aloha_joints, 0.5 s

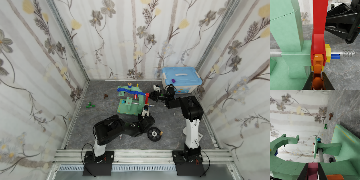R joints 12 126 64 58 -71 81, 432 -55 138, 14 99 -2, 10 -3 -99, 15. L joints -64 109 48 33 -52 -23, 309 -26 101, 95 -15 -28, -16 -99 0, 15. Camera -126 60 897, 63 0 -78, 0 -100 0
[-1.116, 1.904, 0.840, 0.578, -0.900, -0.401, 0.15, 0.212, 2.203, 1.123, 1.017, -1.234, 1.414, 0.15]

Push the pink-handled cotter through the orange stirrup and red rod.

[-1.117, 1.904, 0.840, 0.578, -0.900, -0.403, 0.00, 0.222, 2.189, 1.099, 1.013, -1.242, 1.390, 0.00]
